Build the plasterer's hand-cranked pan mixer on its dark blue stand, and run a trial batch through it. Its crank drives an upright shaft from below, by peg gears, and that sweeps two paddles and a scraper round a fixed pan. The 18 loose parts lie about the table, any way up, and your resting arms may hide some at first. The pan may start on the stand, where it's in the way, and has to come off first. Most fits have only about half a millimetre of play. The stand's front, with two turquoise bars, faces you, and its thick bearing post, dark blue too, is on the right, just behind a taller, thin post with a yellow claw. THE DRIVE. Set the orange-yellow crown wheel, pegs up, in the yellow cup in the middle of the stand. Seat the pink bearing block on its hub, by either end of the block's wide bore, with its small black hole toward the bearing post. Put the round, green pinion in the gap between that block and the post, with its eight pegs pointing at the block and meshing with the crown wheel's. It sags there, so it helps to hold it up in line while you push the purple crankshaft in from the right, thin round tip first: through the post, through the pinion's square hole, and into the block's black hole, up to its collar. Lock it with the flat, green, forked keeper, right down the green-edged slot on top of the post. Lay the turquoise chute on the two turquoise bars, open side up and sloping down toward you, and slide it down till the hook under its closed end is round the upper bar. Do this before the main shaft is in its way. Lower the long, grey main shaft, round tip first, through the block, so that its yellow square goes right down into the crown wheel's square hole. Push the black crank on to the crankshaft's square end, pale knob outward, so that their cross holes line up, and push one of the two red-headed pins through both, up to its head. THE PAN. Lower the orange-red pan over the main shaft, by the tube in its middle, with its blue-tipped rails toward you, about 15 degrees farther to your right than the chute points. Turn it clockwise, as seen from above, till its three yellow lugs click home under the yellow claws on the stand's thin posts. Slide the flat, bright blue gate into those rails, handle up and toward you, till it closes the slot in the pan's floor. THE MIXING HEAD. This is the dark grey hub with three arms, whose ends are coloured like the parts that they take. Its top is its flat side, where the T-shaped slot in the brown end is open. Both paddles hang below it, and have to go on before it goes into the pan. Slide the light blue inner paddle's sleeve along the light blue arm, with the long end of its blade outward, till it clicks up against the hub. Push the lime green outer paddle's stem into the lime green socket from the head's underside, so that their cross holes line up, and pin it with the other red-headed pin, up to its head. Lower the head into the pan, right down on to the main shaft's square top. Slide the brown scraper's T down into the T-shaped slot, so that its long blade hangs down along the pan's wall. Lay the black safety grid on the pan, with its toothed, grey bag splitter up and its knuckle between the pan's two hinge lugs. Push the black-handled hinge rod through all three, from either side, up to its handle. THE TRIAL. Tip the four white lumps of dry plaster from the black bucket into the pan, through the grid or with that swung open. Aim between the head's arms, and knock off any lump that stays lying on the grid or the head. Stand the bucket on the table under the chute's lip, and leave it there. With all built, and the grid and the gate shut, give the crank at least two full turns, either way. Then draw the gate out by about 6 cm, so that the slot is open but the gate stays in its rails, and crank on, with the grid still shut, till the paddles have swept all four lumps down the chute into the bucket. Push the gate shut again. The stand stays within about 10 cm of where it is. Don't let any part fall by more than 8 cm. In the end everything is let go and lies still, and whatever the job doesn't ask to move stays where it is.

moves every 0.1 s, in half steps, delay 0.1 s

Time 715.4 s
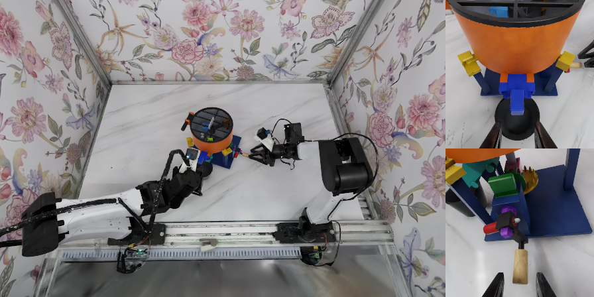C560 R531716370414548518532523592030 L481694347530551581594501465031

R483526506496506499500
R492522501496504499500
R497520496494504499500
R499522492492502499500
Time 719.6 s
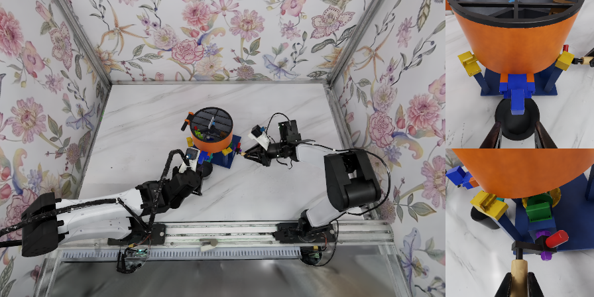C560 R526707363414549512531532590014 L480694347530551581594500465031

R521502570518506496490
R523514566517506494490
R525524565517508492490
R524536561519510489490
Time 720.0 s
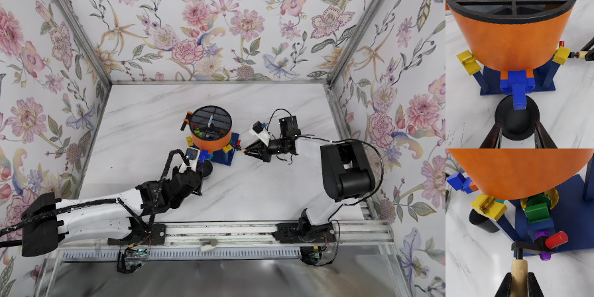C560 R526707368411545509526534590014 L480694347530551581594500465031

R524548559518512485490
R523560553520514483490
R524572545517516480490
R522582531515516476490
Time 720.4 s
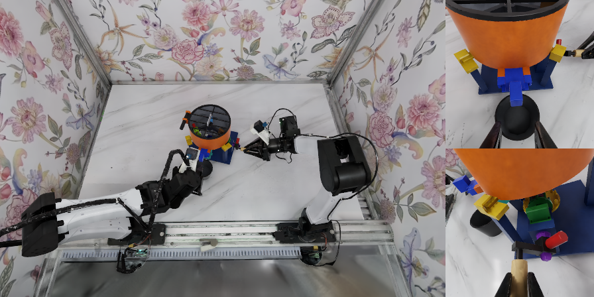C560 R525707370408539508522533592014 L480694347530551581594500465031

R522590517508518473490
R519586510508520471490
R517564506509520475490
R511532489504516485490
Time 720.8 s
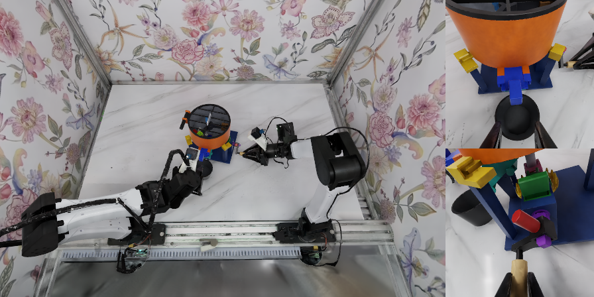C560 R525717370411544513526526593014 L480694347530551581594500465031

R506524471496512488490
R507514461490512489490
R504510451485508492490
R501500447481506494490
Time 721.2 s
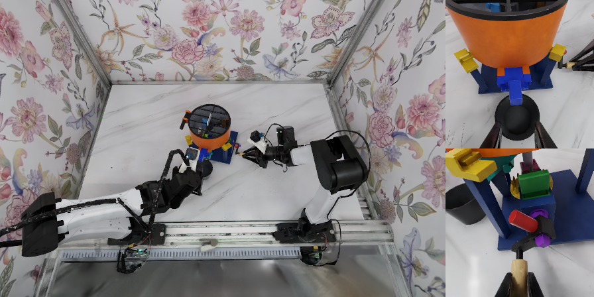C560 R525717369413545521531517593014 L480694347530551581594500465031

R499494448481504494490
R498486452481502496490
R498480456479500497490
R501476464479500497490
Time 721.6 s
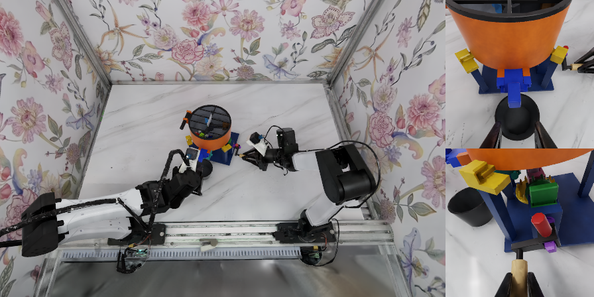C560 R525714365414546523534517593014 L480694347530551581594500465031

R502470469482498498490
R506466483484498498490
R508462497486498500490
R509464505488498500490
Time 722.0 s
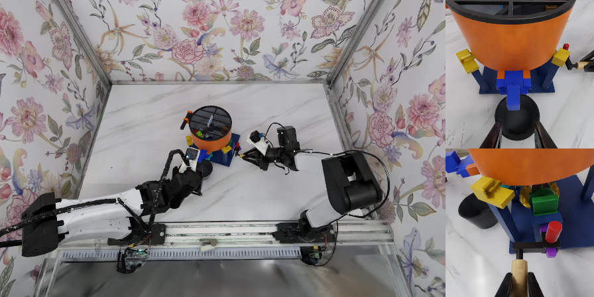C560 R525710364415549521535520592014 L480694347530551581594500465031

R510462511492496501490
R513464522496496503490
R517468534
R519482538
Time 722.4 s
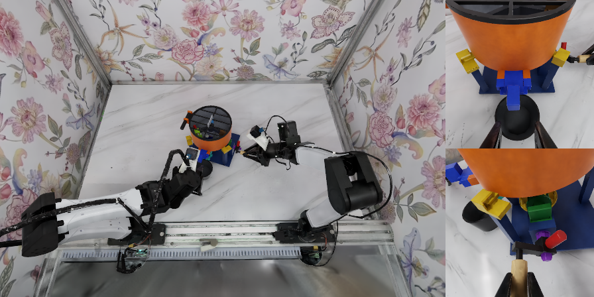C560 R525707365415550518534524591014 L480694347530551581594500465031

R520496542
R522510544
R524522545503504496490
R522534542503504492490
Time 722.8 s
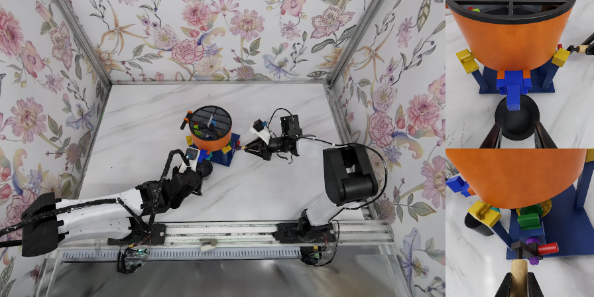C560 R527704370412545514529528592014 L480694347530551581594500465031

R519548538502506488490
R516562528502506486490
R512570513498506486490
R505570491492502489490
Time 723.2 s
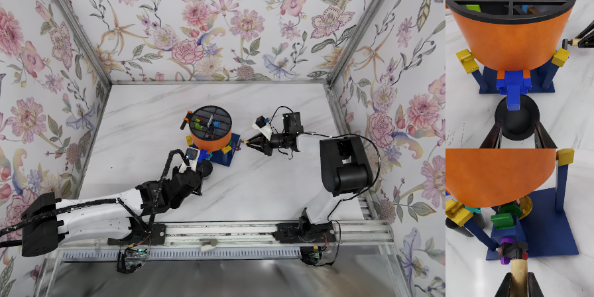C560 R529708377413545520532522592014 L480694347530551581594500465031

R500564472491500493490
R493552461492496497490
R488540457494496499490
R486528455494496501490
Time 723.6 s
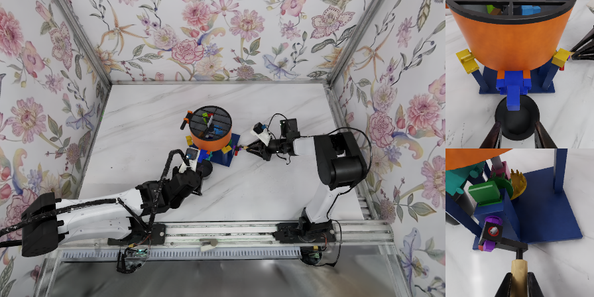C560 R530717376415549521535522591014 L480694347530551581594500465031

R486518457
R491508465
R493506463498506498490
R493500463496506497490
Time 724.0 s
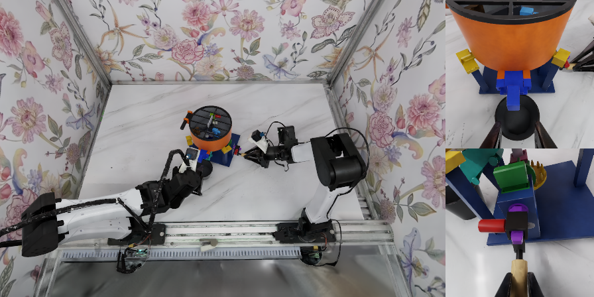C560 R527720369413547518531523592014 L480694347530551581594500465031

R493496463493506495490
R496498468491504495490
R496492468489502495490
R494488467490500497490
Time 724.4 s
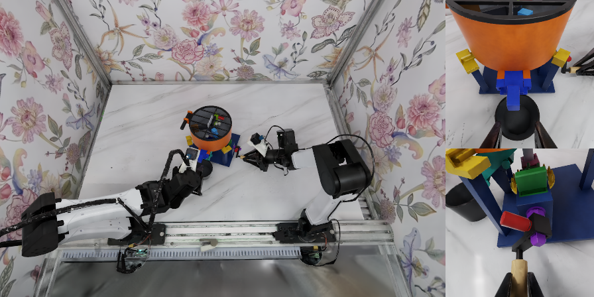C560 R526718366414547521533521592014 L480694347530551581594500465031

R496486468490500497490
R496486472490500497490
R499492476490498499490
R499498480490498499490
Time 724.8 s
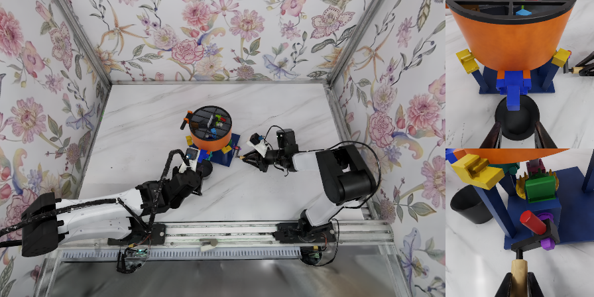C560 R525715364415548521534521592014 L480694347530551581594500465031

R499500480490498499490
R500500482490498499490
R500500482490498499490
R500500482490498499490
R500502482492498499490
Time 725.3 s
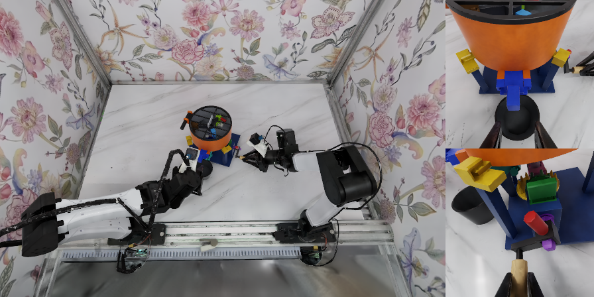C560 R525715364415548521534521592014 L480694347530551581594500465031

R500504484492498499490
R500506486492498499490
R500506488492498499490
R500506488494498499490
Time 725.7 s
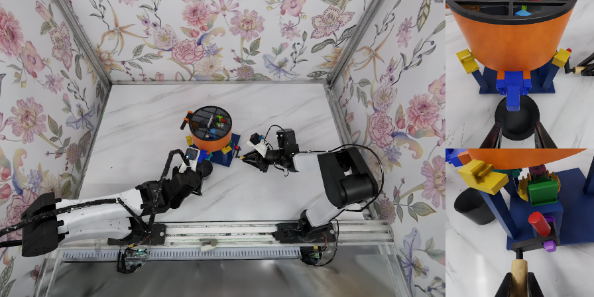C560 R525714363415548521534521591014 L480694347530551581594500465031

R501506490494498501490
R501506490
R499502494494498501490
R498498498492496499490
R498496502492496499490
R496492499494494501490
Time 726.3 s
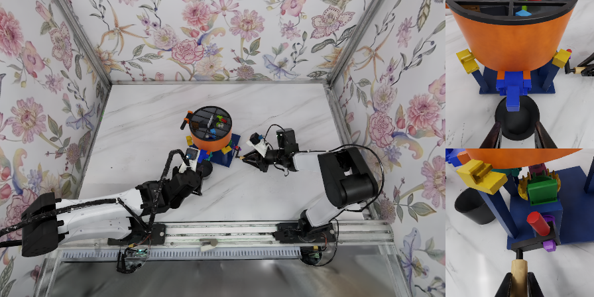C560 R525714363415549520535523591014 L480694347530551581594500465031

R493488495496494503490
R493486495498494502490
R496482497
R496476501
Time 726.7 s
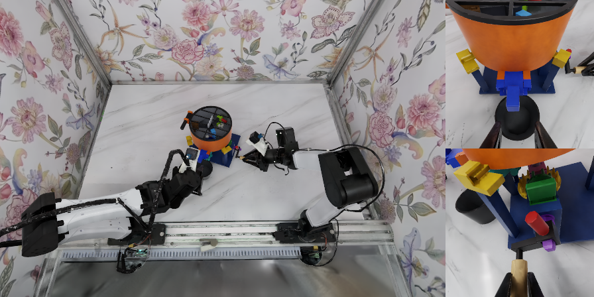C560 R525714363416550518535525590014 L480694347530551581594500465031

R498472502
R498470502
R499466506504498503490
R499466508507498505490
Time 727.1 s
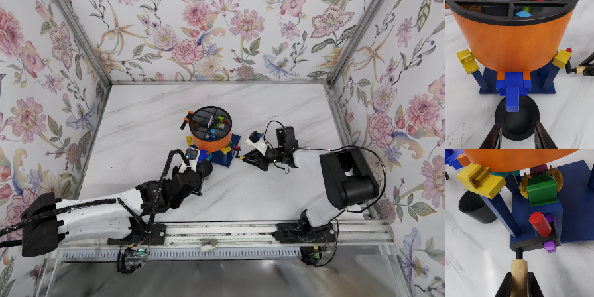C560 R525713362416551516534527590014 L480694347530551581594500465031

R500464514507498505490
R502464518507498505490
R500466518507498505490
R501464522509498505490
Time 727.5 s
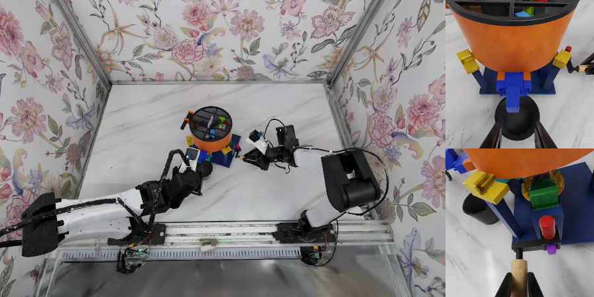C560 R525711362416552515534528590014 L480694347530551581594500465031

R501460526509498505490
R504460528511498507490
R504460532511498507490
R505460536513500506490
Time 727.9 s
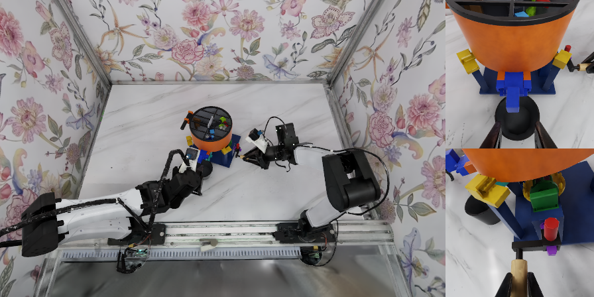C560 R525710362416552513533530590014 L480694347530551581594500465031

R507462537513500506490
R507464541515500506490
R508466547515502506490
R508472545515502504490
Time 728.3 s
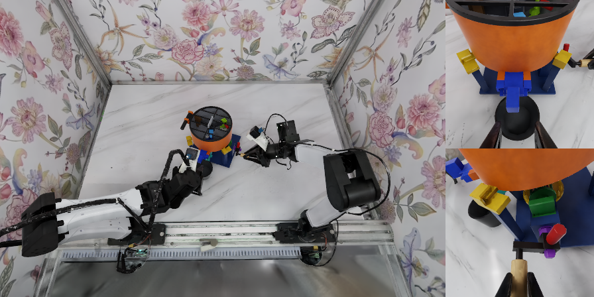C560 R525708363415551513532531590014 L480694347530551581594500465031

R510478545514502502490
R510484547514502502490
R511484549516502502490
R513488551516502500490
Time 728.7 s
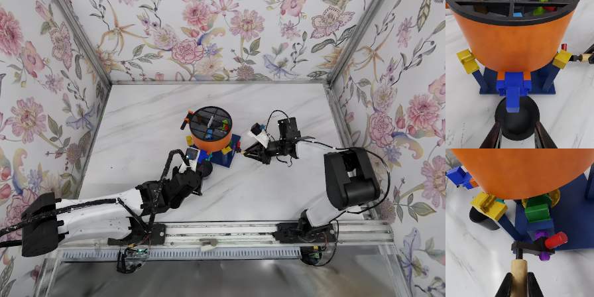C560 R526706365414550512531532590014 L480694347530551581594500465031

R513492553516504500490
R513494553518504498490
R515498552518504498490
R513498553520506495490
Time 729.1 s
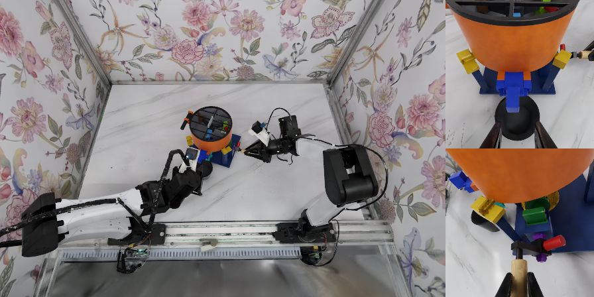C560 R526705366413548510529534589014 L480694347530551581594500465031

R500500500500500500490
R500500500500500500490
hold
R503498508
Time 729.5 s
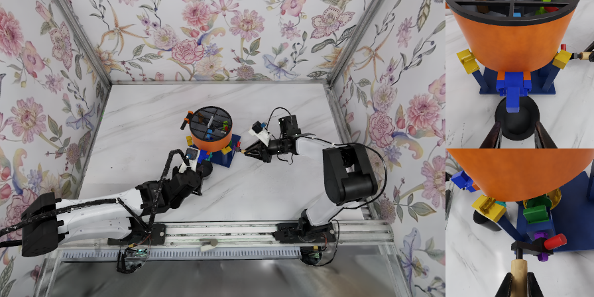C560 R526706365413548508528537589014 L480694347530551581594500465031

R503498510
R504496512506502501490
R504496512506502501490
R501496510506500501490 L505482505496500503500
R499496508 L508462511495500505500
R499496508 L517430524481500511500
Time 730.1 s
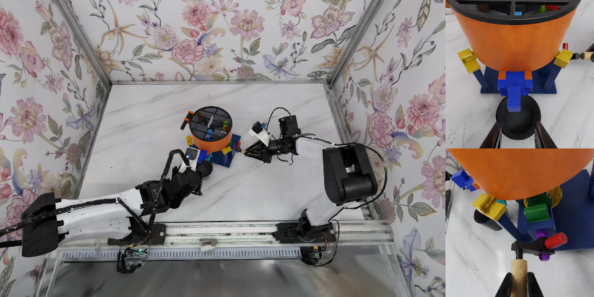C560 R526706365413548508528537588014 L480693348529552581594501466031

R499496508 L530414530468504514500
R501498506 L527422537454506520500
R501498506 L516446532443508524500
R501498504 L505480526441510526500
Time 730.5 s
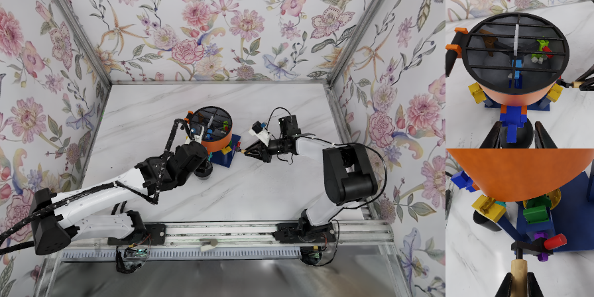C560 R526706366413548509528536589014 L484675357524560576595499470031

L503498520442512522500
L503516510454512516500
L507518507465512513500
L509518495477512507500
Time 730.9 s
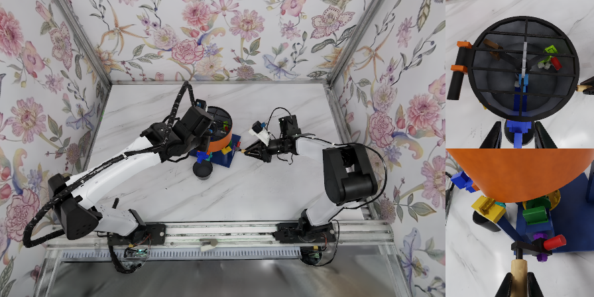C560 R526705366413548509528535589014 L484671365518577561596501471031

L511512490486512504500
L509506489490510501500
L509502493494508499500
L509500495496506499500
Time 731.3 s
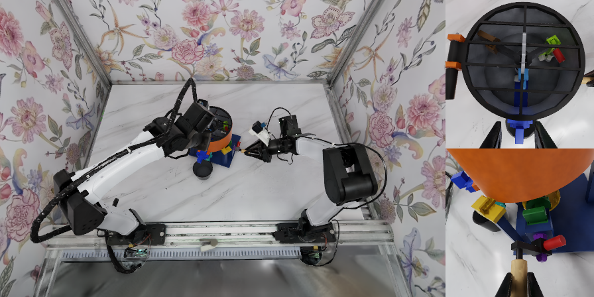C560 R526705366413548509528535589014 L484673364517581556595501469031

L510498497496506499500
L510498497
L508498499
L504502499
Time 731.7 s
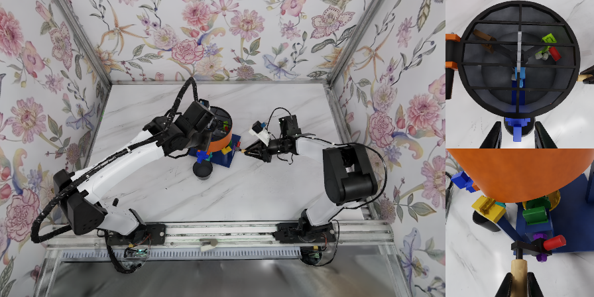C560 R526705366412548509528535589014 L485672364519582554594500467031

hold
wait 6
L494504485506498499500
L490510467512498498500
L483532450527498494500
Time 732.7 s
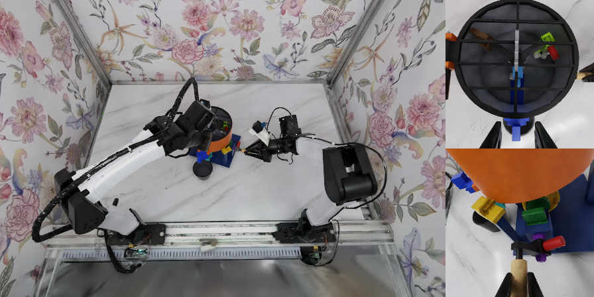C560 R526705366412547509528535589014 L485673363519582554594501466031

L484542442543498488500
L484552454556494479500
L488550473563490470500
L491544495558488468500
